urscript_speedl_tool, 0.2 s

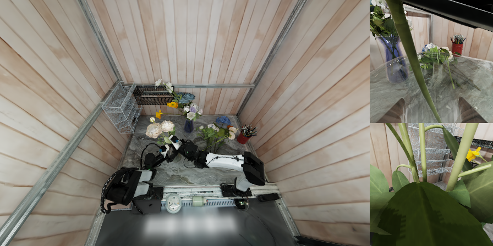R -95 624 364, -78 12 61, 60 -14 79, 15. L -73 731 359, 81 0 59, 59 0 -81, 67. Camera 897, 0 77 64, 100 -1 0

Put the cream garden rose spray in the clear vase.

speedl(in_tool([-0.026, -0.006, 0.007, 0.00, -0.04, -0.03]), a=5) # right
rq_move(255) # right
speedl(in_tool([0.000, 0.000, 0.000, 0.00, 0.00, 0.00]), a=5) # left
rq_move(183) # left
